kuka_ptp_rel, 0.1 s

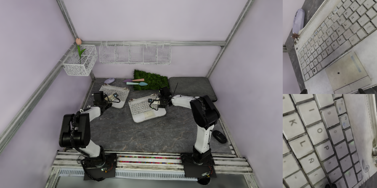R joints 27 111 68 -12 1 -64, 425 -107 39, 50 22 -84, 86 -8 50, 0. L joints -3 88 42 9 1 59, 419 311 102, 78 0 -62, -53 -52 -67, 50. Camera -139 49 858, 63 -1 -78, -2 -100 0

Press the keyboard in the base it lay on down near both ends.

R: PTP_REL {A1 0.71, A2 -1.08, A3 1.84, A4 -1.05, A5 0.04, A6 0.13}
L: GRIP(50.0)
